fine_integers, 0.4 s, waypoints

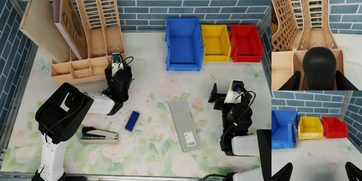R 365 -329 109, 97 -15 -18, -14 -99 8, 88. L 490 115 68, 94 18 -28, 18 -98 -4, 60. Camera -26 -11 837, 45 5 -89, 3 -100 -4
36513,-32944,10923,23024,-917,19100,8840,48952,11479,6783,-24023,-1738,-17906,6049

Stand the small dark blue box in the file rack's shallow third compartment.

36519,-32940,10935,23020,-915,19105,8840,43147,11067,8277,-25585,-1883,-15480,6024
